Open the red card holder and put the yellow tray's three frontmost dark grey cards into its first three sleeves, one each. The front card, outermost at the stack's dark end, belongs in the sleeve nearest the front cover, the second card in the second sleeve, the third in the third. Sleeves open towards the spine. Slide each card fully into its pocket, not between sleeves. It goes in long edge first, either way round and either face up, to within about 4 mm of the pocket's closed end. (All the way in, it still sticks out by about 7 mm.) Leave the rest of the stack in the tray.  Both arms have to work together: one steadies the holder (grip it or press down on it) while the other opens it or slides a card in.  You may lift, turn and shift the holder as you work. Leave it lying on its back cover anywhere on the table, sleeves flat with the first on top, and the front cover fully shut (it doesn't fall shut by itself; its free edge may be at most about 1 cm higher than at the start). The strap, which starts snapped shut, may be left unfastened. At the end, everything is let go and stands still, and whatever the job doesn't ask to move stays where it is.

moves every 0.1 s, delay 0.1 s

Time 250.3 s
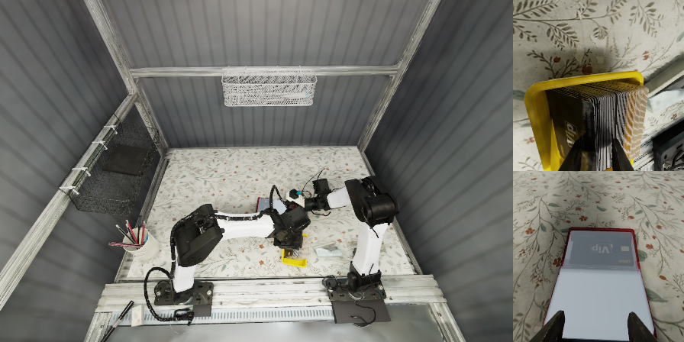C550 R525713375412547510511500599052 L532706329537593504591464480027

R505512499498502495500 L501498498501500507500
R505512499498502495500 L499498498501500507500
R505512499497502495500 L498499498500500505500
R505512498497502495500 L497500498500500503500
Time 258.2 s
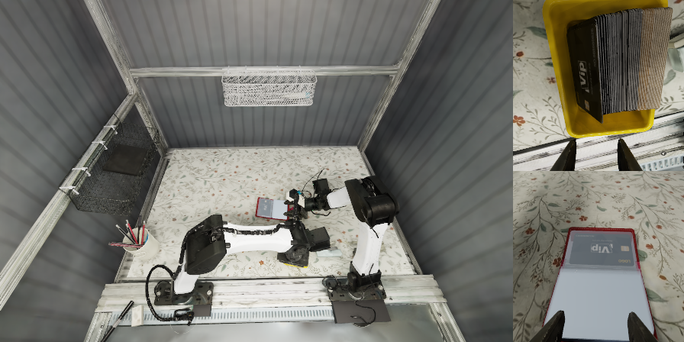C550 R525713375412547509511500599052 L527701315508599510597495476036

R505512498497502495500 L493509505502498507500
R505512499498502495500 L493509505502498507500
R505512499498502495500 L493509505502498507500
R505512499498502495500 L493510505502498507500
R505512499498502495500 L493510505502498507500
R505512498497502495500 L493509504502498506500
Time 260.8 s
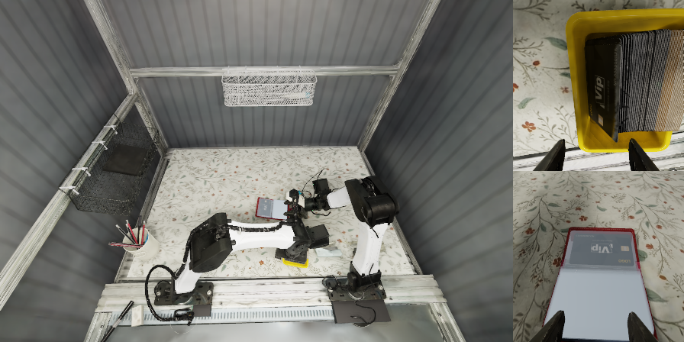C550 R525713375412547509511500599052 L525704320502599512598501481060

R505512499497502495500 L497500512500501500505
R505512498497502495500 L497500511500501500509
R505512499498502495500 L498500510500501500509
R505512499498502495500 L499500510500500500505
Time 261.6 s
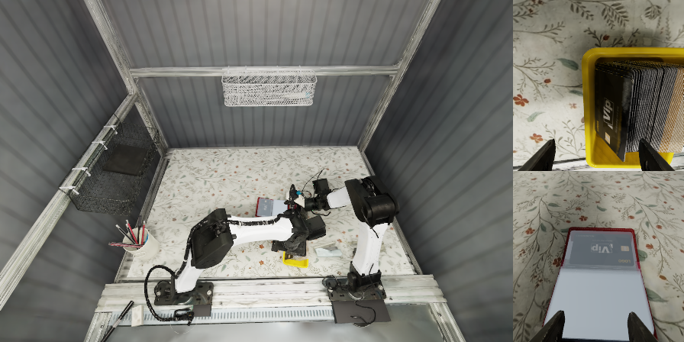C550 R525713375412547509511500599052 L524704326501599512599501483073

R505512499498502495500 L501504507
R505512499498502495500 L501504507
R505512499498502495500 L502503506
R505512498497502495500 L503501505
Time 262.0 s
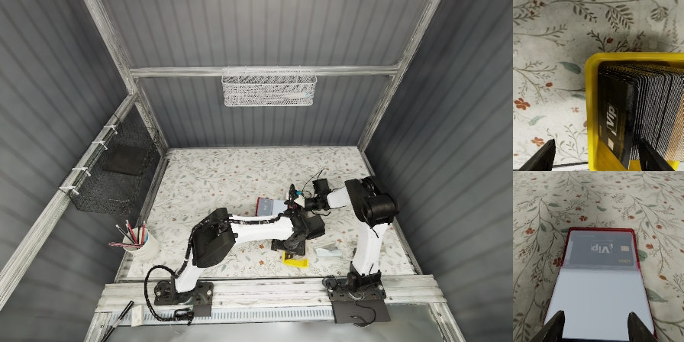C550 R525713375412547509511500599052 L523705326500599512599502483073

R505512498497502495500 L503500504
R505512498497502495500 L503500504
R505512499498502495500 L503500504
R505512499498502495500 L503500504
R505512499498502495500 L502500504
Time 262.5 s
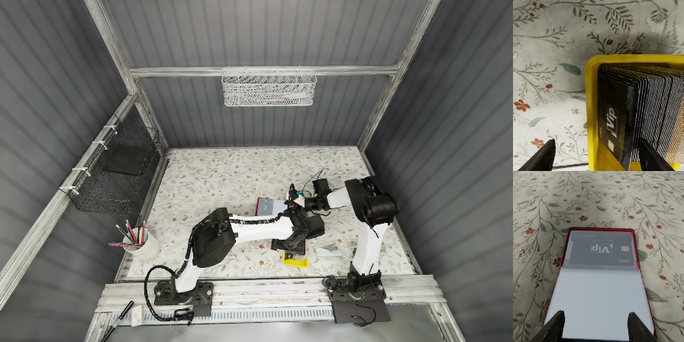C550 R525713375412547509511500599052 L524705327500599512598502483073

R505512499498502495500 L502500502
R505512498497502495500
R505512498497502495500
R505512499497502495500
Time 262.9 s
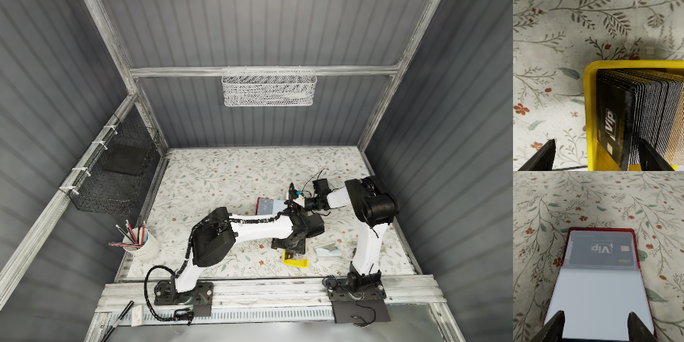C550 R525713375412547509511500599052 L524705328501599513598501482073

R505512499498502495500 L501500500499501500495
R505512499498502495500 L500500500499501500495
R505512499498502495500 L500500500499500500492
R505512499498502495500 L499501499499500500495
R505512498497502495500
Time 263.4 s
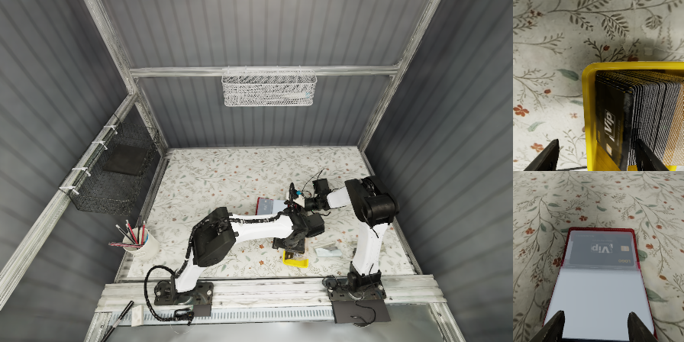C550 R525713375412547509511500599052 L524705328501599513598501482064

R505512498497502495500
R505512498497502495500
R505512499498502495500
R505512499498502495500 L499500498499500500495
R505512499498502495500 L499500498499500500495
R505512499498502495500 L499500499499500500491
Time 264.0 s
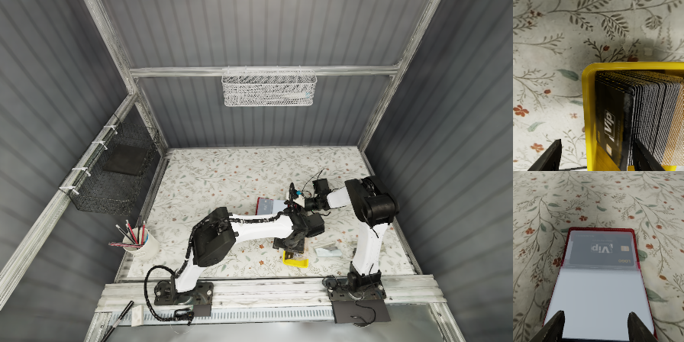C550 R525713375412547509511500599052 L524705328501599513598501482060

R505512498497502495500 L499500499499500500493
R505512498497502495500 L499500498
R505512498497502495500 L500500498
R505512499498502495500 L500501498
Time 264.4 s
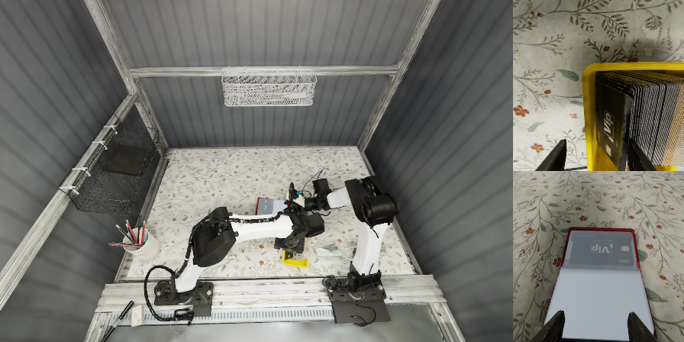C550 R525713375412547509511500599052 L524705328501599513598501482053

R505512499498502495500
R505512499498502495500 L499501498499500500495
R505512499498502495500 L500500498499500500495
R505512498497502495500 L500500498499500500492
R505512498497502495500 L499500498499500500494
R505512498497502495500 L499500498
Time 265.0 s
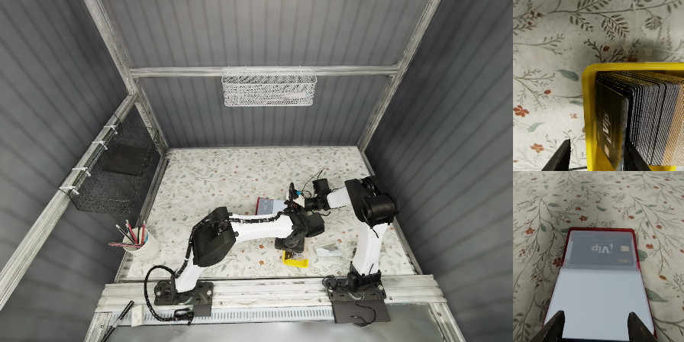C550 R525713375412547509511500599052 L524705328501599513598501482043

R505512499498502495500 L499500498
R505512499498502495500 L499500498
R505512499498502495500 L499500498
R505512499498502495500 L499500498499500500495
R505512498497502495500 L499500498499500500495
R505512498497502495500 L499500499500500500491
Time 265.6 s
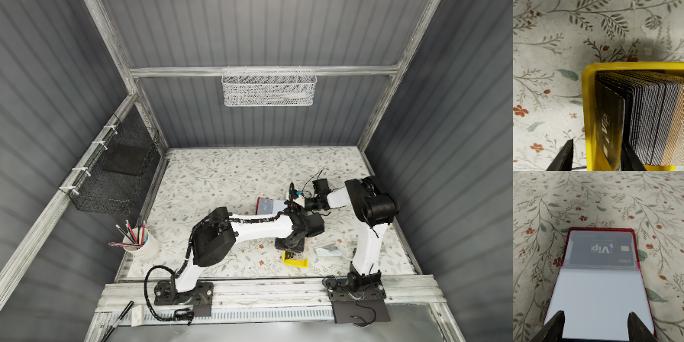C550 R525713375412547509511500599052 L524705328501599512598501482039

R505512498497502495500 L499500499500500500493
R505512499498502495500
R505512499498502495500
R505512499498502495500
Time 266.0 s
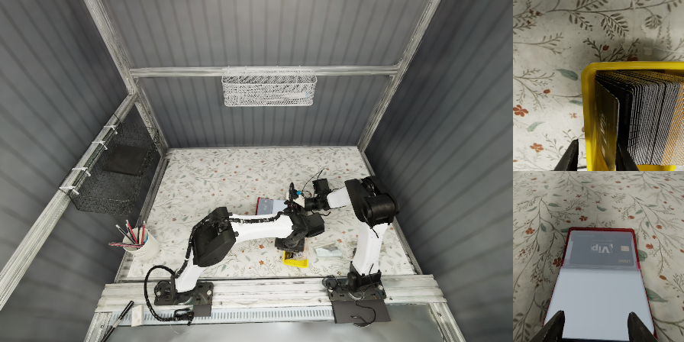C550 R525713375412547509511500599052 L524705328501599512598501482032

R505512499498502495500
R505512498497502495500
R505512498497502495500
R505512498497502495500
R505512499498502495500
R505512499498502495500
R505512499498502495500
R505512499498502495500
R505512499497502495500
R505512498497502495500 L500498500500500500495
R505512498497502495500 L499497500500500500495
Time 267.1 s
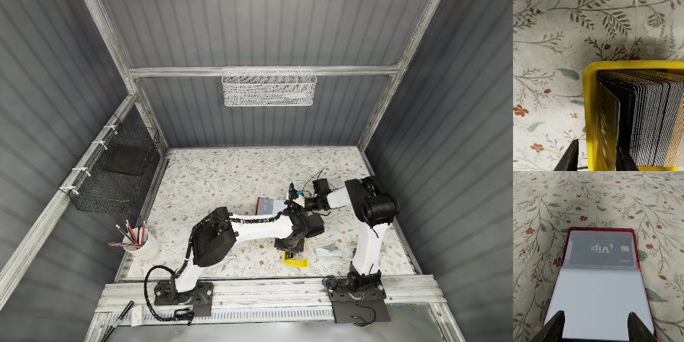C550 R525713375412547509511500599052 L524706328501599512598501482029

R505512499498502495500 L498497500500500500490
R505512499498502495500 L498496500500500500490
R505512499498502495500 L498496500500500500490
R505512499498502495500 L498496500500500500490
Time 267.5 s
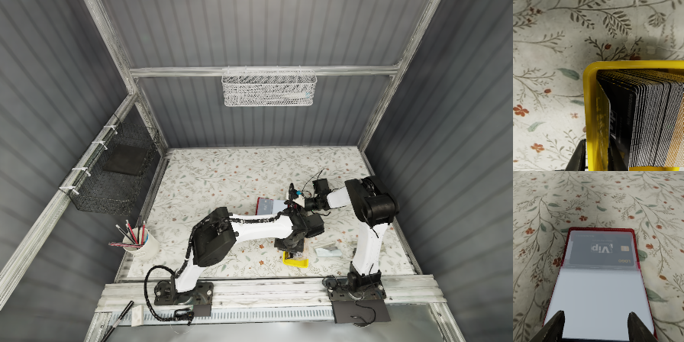C550 R525713375412547509511500599052 L524706328501599512598501482014

R505512499497502495500 L498496500500500500492
R505512498497502495500 L498496500500500500495
R505512498498502495500 L498496500
R505512499498502495500 L498496500
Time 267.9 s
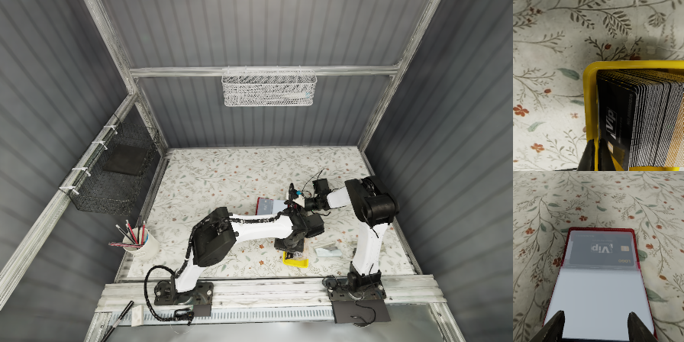C550 R525713375412547509511500599052 L524706328501599512598501482003

R505512499498502495500 L498497500
R505512498497502495500 L499498500
R505512498497502495500
R505512498497502495500 L500500501500500500496
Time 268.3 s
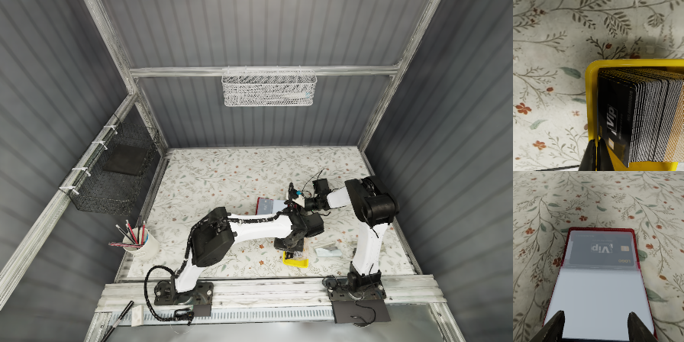C550 R525713375412547509511500599052 L523705328501599512598501482003

R505512499498502495500
R505512499498502495500
R505512499498502495500
R505512498497502495500
R505512498497502495500 L500487501500500500505
R505512499498502495500 L500474501
R505512499498502495500 L500461501
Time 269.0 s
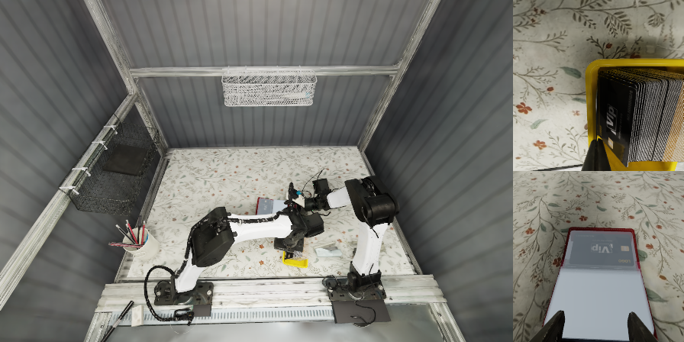C550 R525713375412547509511500599052 L524702328501599512598502482000

R505512499498502495500 L500453501
R505512499498502495500 L499466500
R505512498497502495500 L496482499
R505512498497502495500 L495496498
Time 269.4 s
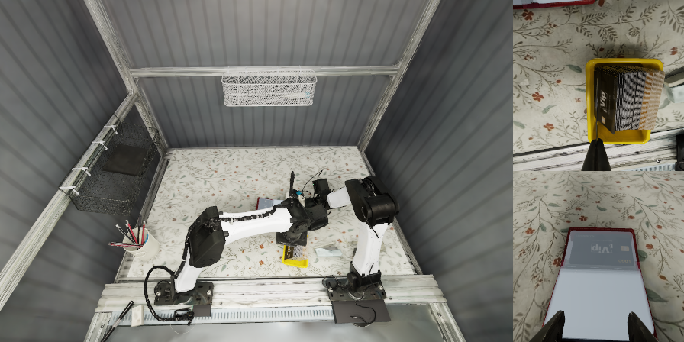C550 R525713375412547509511500599052 L524691328503599513598500482000

R505512498497502495500 L498500499
R505512499498502495500
R505512499498502495500
R505512499498502495500 L502499501
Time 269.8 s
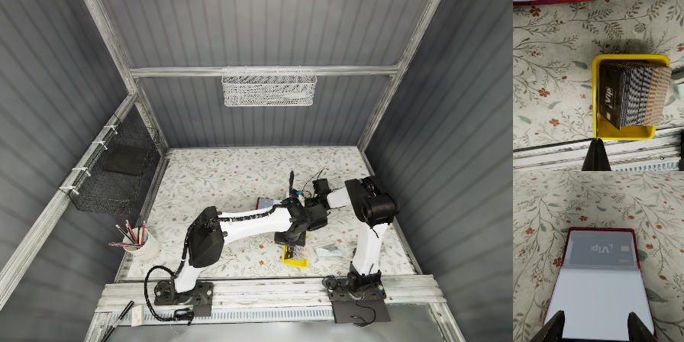C550 R525713375412547509511500599052 L523691327501599512598502482000

R505512499498502495500 L503499501
R505512498497502495500 L503499501
R505512498497502495500 L503499501
R505512498497502495500 L503499501
R505512499498502495500 L503499501
R505512499498502495500 L503499501
R505512499498502495500 L503499501
R505512499498502495500 L503499501
R505512498497502495500 L503499501
R505512498497502495500 L503499501
R505512498497502495500 L503500501
R505512499498502495500 L501501501
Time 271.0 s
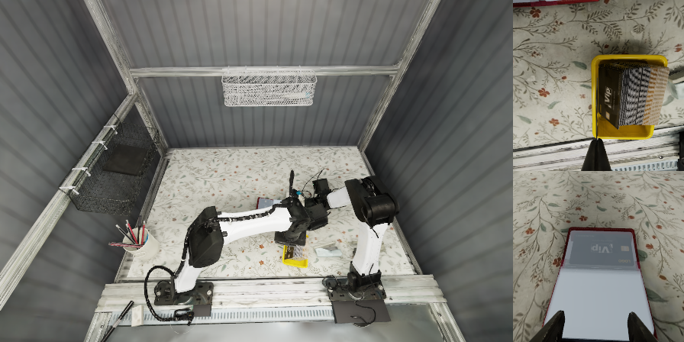C550 R525713375412547509511500599052 L524691328502599512598501482000

R505512499498502495500 L500502500
R505512499498502495500 L500503500
R505512499498502495500 L500503500
R505512499498502495500 L500503500
R505512498497502495500 L500503500
R505512498497502495500 L500503500
R505512498497502495500 L495504510498500493500
R505512499498502495500 L491505521497500486500
R505512499498502495500 L487505530496500479500
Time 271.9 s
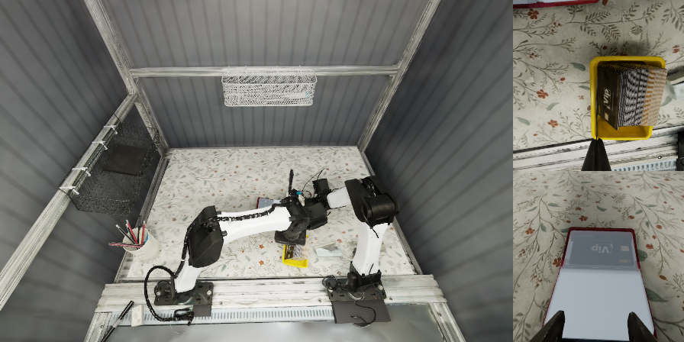C550 R525713375412547509511500599052 L521693330503599510598498482000

R505512499498502495500 L494497534498500473500
R505512499498502495500 L502493532499502469500
R505512498497502495500 L506494531499504468500
R505512498497502495500 L505497533499504469500
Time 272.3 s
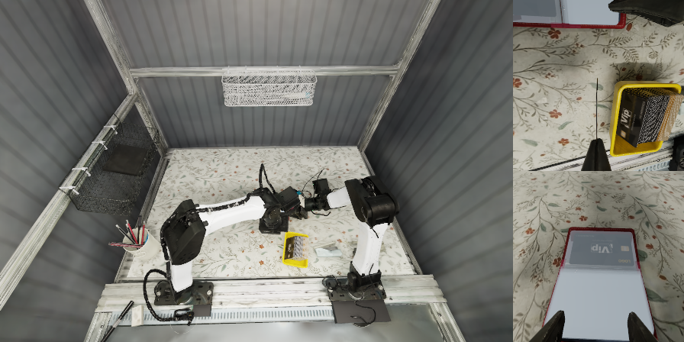C550 R525713375412547509511500599052 L513694341524597506597477488000

R505512498497502495500 L504497535499505468500
R505512499498502495500 L504497535500505468500
R505512499498502495500 L504496534501505467500
R505512499498502495500 L505495533501506466500
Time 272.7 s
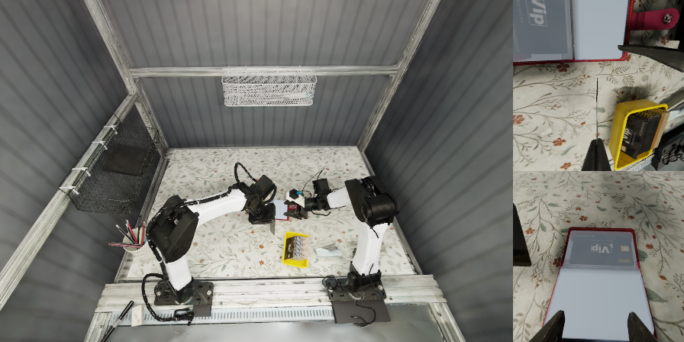C550 R525713375412547509511500599052 L507699354549587502587451494000

R505512499498502495500 L504495533502506466500
R505512498497502495500 L504498533502506466500
R505512498497502495500 L503505532501506467500
R505512498497502495500 L502510529500507469500
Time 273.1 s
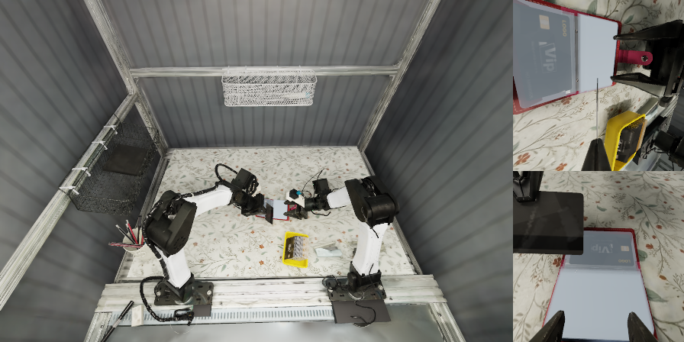C550 R525713375412547509511500599052 L503700365569572503572431497000

R505512499498502495500 L501509526501507472500
R505512499498502495500 L502504522503506474500
R505512499498502495500 L506497512504506480500
R505512499498502495500 L506496509504506482500
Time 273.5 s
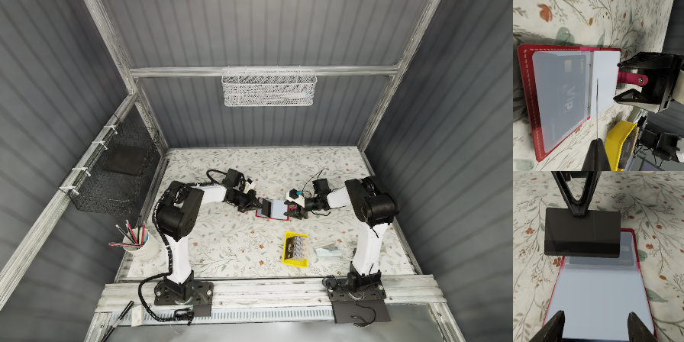C550 R525713375412547509511500599052 L500705373582558501558418499000

R505512499497502495500 L505497507503506484500
R505512498497502495500 L502501509502505485500
R505512499498502495500 L501501509502504486500
R505512499498502495500 L503497508503504487500
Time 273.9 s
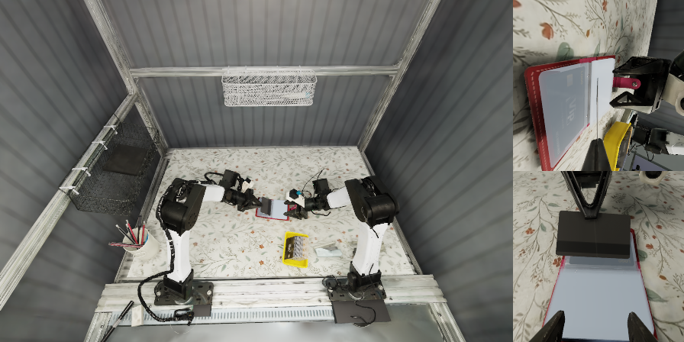C550 R525713375412547509511500599052 L499707376587550500550413500000

R505512499498502495500 L505496507504504489500
R505512499497502495500 L506497506504504491500
R505512498497502495500 L506498505503503493500
R505512499498502495500 L506499503503503494500
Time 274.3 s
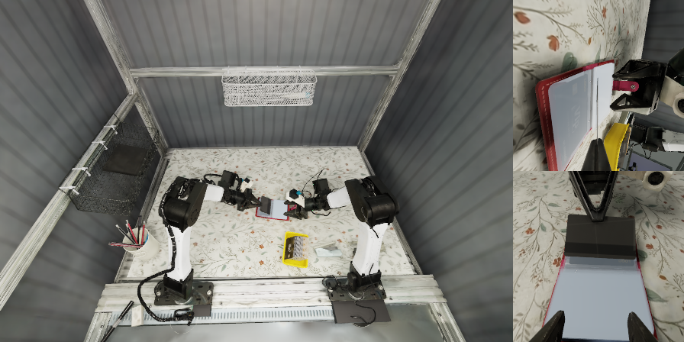C550 R525713375412547509511500599052 L499708378589546500546411498000

R505511499498502495500 L506500501503503494500
R505512499498502495500 L506499501503503494500
R505512499498502495500 L505498500502503494500
R505512499498502495500 L505497500502503494500
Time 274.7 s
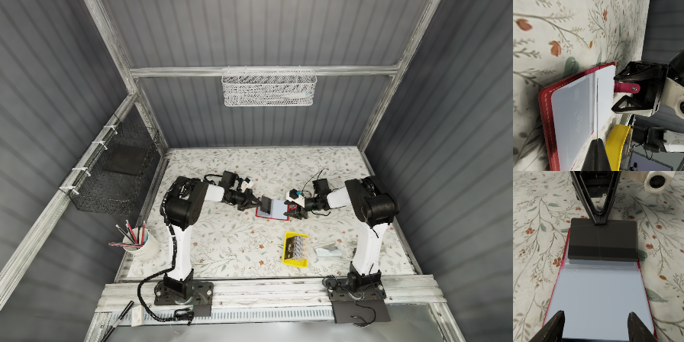C550 R525713375412547509511500599052 L500709378589545500545411497000

R505512498497502495500 L505497499502503495500
R505512498497502495500 L505497499502503495500
R505512498497502495500 L504497499501503495500
R505512499498502495500 L504497499501503495500
R505512499498502495500 L505497499502503495500
R505512499498502495500 L504498499501503495500
R505512499498502495500 L504498499501503495500
R505512498497502495500 L504498499501503495500
R505512498497502495500 L504497499502502495500
R505512499498502495500 L504497499502502495500
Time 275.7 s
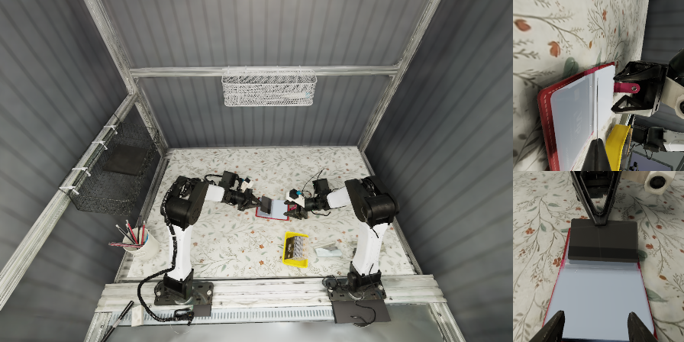C550 R525713375412547509511500599052 L500709378590544500544410497000

R505512499498502495500 L504497499501502496500
R505512499498502495500 L503499498501502496500
R505512498497502495500 L503499498500502497500
R505512498497502495500 L503499498500502497500
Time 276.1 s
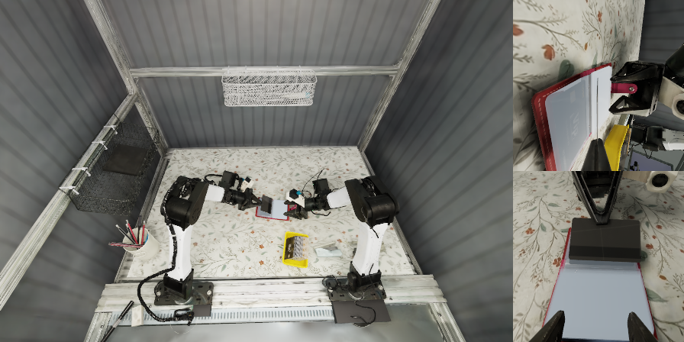C550 R525713375412547509511500599052 L500708378590543500543410496000

R505512499498502495500 L502500498500502497500
R505512499498502495500 L502499498500502497500
R505512499498502495500 L502499498500502497500
R505512499497502495500 L502499498500502497500
R505512498497502495500 L502499498500502497500
R505512499498502495500 L502499499501502497500
R505512499498502495500 L502499499501501497500
R505512499498502495500 L502499499
R505512498497502495500 L503501498
R505512498497502495500 L505502496
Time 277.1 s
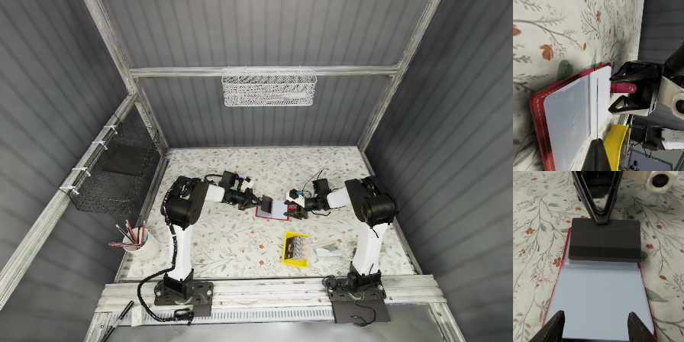C550 R525713375412547509511500599052 L500708379591542500542410496000

R505512499498502495500 L506503495
R505512499498502495500 L506505494
R505512499498502495500 L506507493
R505512498498502495500 L506508492500500499500
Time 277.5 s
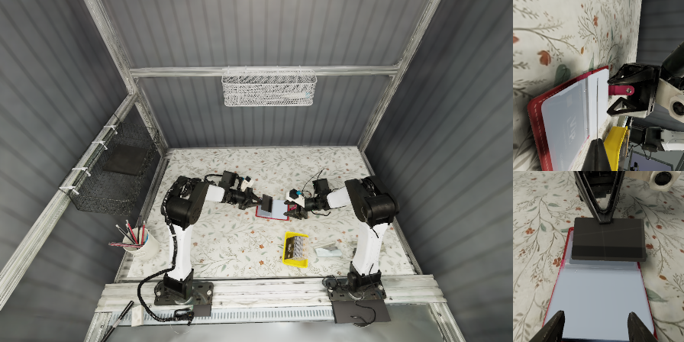C550 R525713375412547509511500599052 L501708379591542501542409495000

R505512498497502495500 L507508491
R505512498497502495500 L508507491
R505512498497502495500 L507505495
R505512499498502495500 L505505497
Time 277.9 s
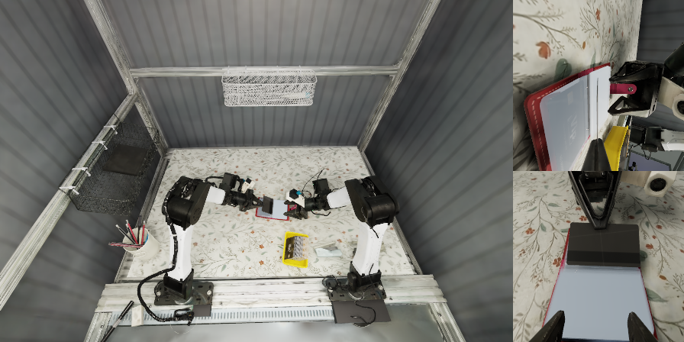C550 R525713375412547509511500599052 L502709378591541500541409496000

R505512499498502495500 L504505497
R505512499498502495500 L503506496
R505512498497502495500 L503506496
R505512498497502495500 L503507496
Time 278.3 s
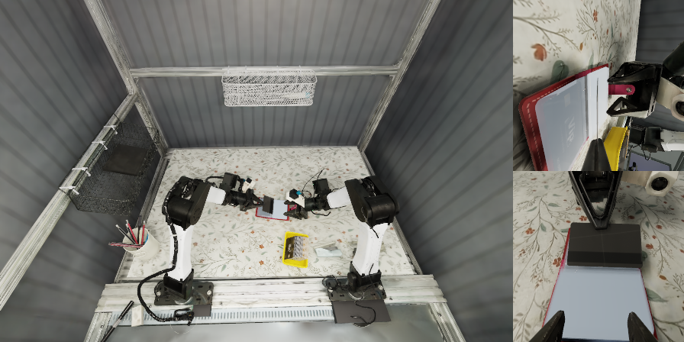C550 R525713375412547509511500599052 L502708378591541501541409496000

R505512499498502495500 L503506496
R505512499498502495500 L503507496
R505512499498502495500 L503507496
R505512498497502495500 L503506496
R505512498497502495500 L503506496
R505512498498502495500 L503506496
R505512499498502495500 L503506496
R505512499498502495500 L503506496
R505512498497502495500 L503506496
R505512498497502495500 L502505497
R505512498497502495500 L500502499
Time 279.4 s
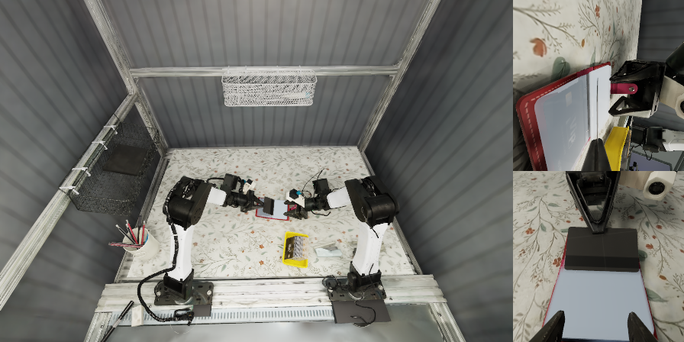C550 R525713375412547509511500599052 L503710377591541500541409496000

R505512499498502495500
R505512499498502495500
R505512499498502495500 L500501500
R505512499498502495500 L501501500
R505512498497502495500
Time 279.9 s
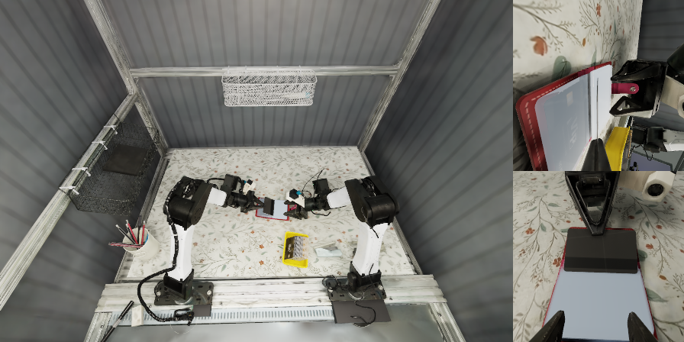C550 R525713375412547509511500599052 L503710377591541501541409495000

R505512498497502495500 L502501500
R505512498497502495500 L503502500
R505512499498502495500 L503502500
R505512499498502495500 L503501500
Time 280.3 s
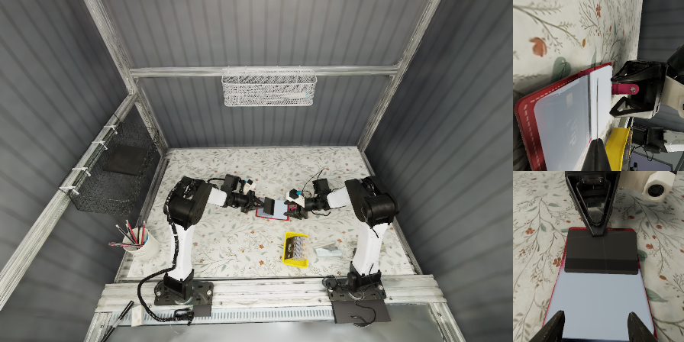C550 R525713375412547509511500599052 L503711377591541501541409495000

R505512499498502495500 L503500500
R505512499498502495500 L503499501
R505512499498502495500 L502500501
R505512498497502495500
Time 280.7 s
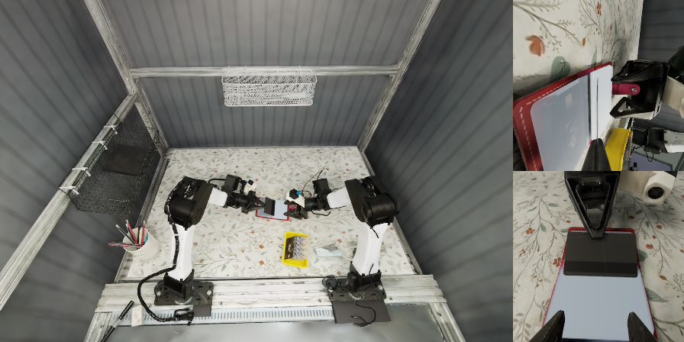C550 R525713375412547509511500599052 L504711377591541501541409495000

R505512498497502495500
R505512498497502495500
R505512499498502495500
R505512499498502495500
R505512499498502495500
R505512498498502495500 L501499500
R505512498497502495500
R505512498497502495500 L502499500
R505512498497502495500 L502499500
R505512499498502495500 L502500500
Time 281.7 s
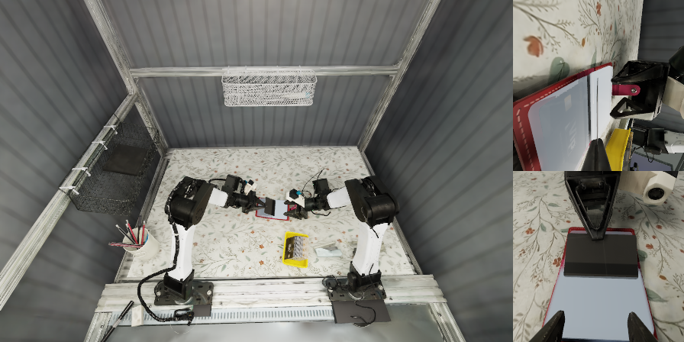C550 R525713375412547509511500599052 L504711377591541501541409495000

R505512499498502495500 L502500500
R505512499498502495500 L502500500
R505512499498502495500 L503501500
R505512498497502495500 L503501500
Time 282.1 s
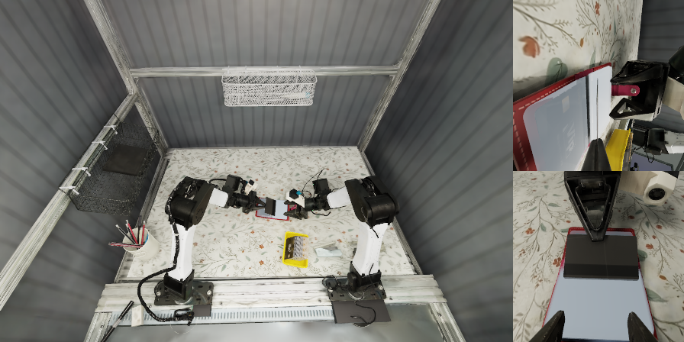C550 R525713375412547509511500599052 L505711377591541501541409495000

R505512498497502495500 L504501500
R505512498497502495500 L503501499
R505512499498502495500 L503501499
R505512499498502495500 L503501499
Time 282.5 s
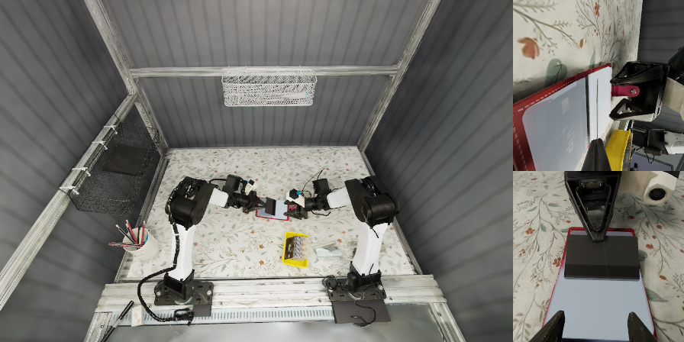C550 R525713375412547509511500599052 L505711377591541501541409495000

R505512499498502495500 L503501499
R505512499498502495500 L503501499
R505512499497502495500 L503501499
R505512498497502495500 L502501499
R505512498498502495500 L502501499
R505512499498502495500 L502499499500501501514
R505512499498502495500 L502498499500501502508
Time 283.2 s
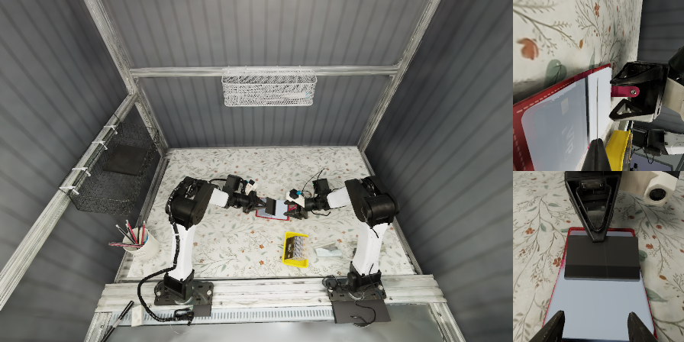C550 R525713375412547509511500599052 L505711377591541501541409495004

R505512498497502495500 L501495500500502503507
R505512498497502495500 L496493503500501503500
R505512498497502495500 L494494504500502507500
R505512499498502495500 L493497503500503511500
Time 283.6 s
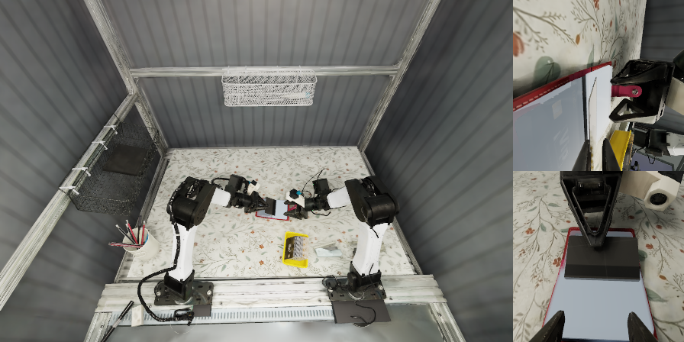C550 R525713375412547509511500599052 L507711377589545499545411496011

R505512499498502495500 L494498503500505514500
R505512499498502495500 L493501500499506515500
R505512498498502495500 L492505497498506518500
R505512498497502495500 L489511494496505520500
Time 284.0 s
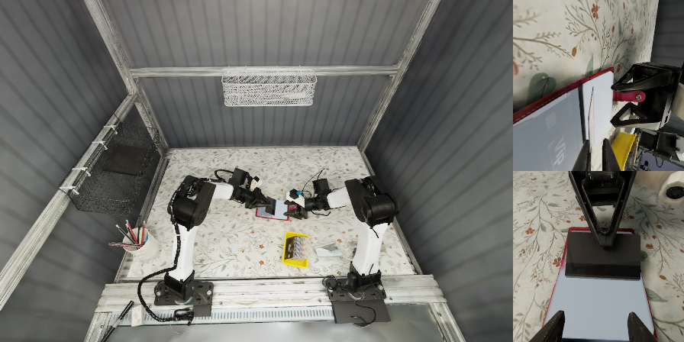C550 R525713375412547509511500599052 L508709379584555496554417491011

R505512498497502495500 L488515492495505522500
R505512498497502495500 L487515492494505522500
R505512499498502495500 L486511492495503516500
R505512499498502495500 L485507492496502511500
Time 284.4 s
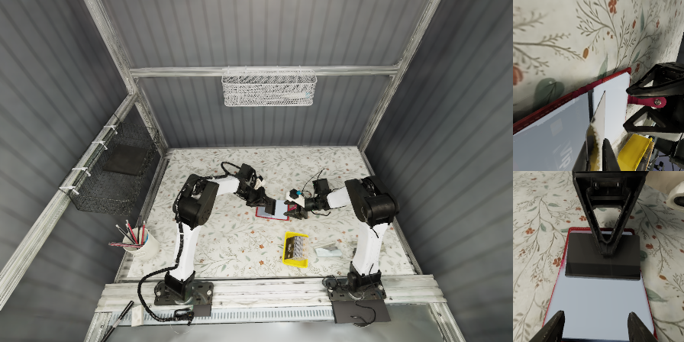C550 R525713375412547509511500599052 L509713379572569491568428490011

R505512499498502495500 L485504492496501506500
R505512498498502495500 L488501495497501504500
R505512498497502495500 L490499497498501503500
R505512498497502495500 L490499497498500502500
